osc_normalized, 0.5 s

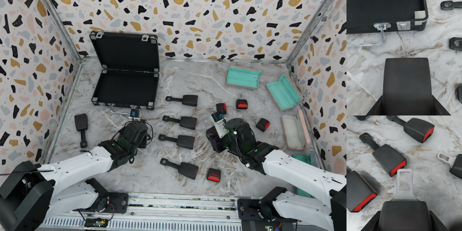R 267 -115 84, 62 41 -67, 56 -83 1, 51. L 269 194 64, 73 0 -68, -4 -100 -5, 48. Camera -94 32 823, 51 2 -86, 5 -100 0

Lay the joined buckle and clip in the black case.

[0.003, 0.039, -0.004, 0.011, 0.001, 0.445, 0.77, -0.095, -0.144, -0.006, -0.014, 0.013, -0.538, 0.88]
